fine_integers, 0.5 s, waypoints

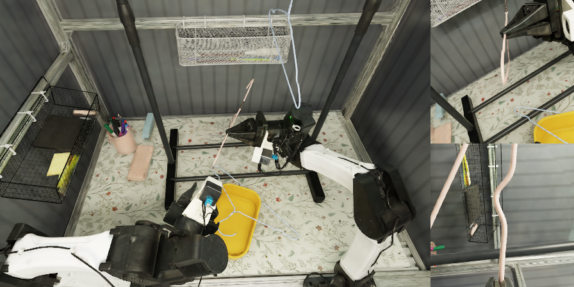R 339 7 345, -11 99 10, 9 -9 99, 3. L 148 85 361, 94 -26 -23, -33 -86 -38, 37. Camera -133 51 871, 64 0 -77, -3 -100 -3
33942,689,34469,286,-20222,-22185,345,14808,8542,36074,-22671,7948,-18976,3655

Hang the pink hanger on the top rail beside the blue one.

34012,1650,34155,1204,-20305,-22474,0,14815,8556,36090,-22682,7945,-18981,3582
